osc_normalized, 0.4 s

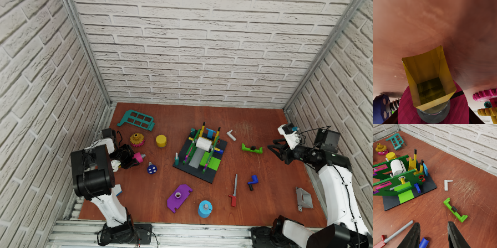R 304 -283 251, 64 54 -55, 65 -76 0, 37. L 329 332 29, 25 -41 -88, 87 50 2, 53. Camera -111 93 905, 61 -2 -79, 2 -100 4

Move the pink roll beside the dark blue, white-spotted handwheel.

[0.147, -0.050, -0.016, -0.057, 0.172, -0.027, 0.38, -0.014, 0.021, 0.053, 0.008, 0.002, 0.000, -0.55]
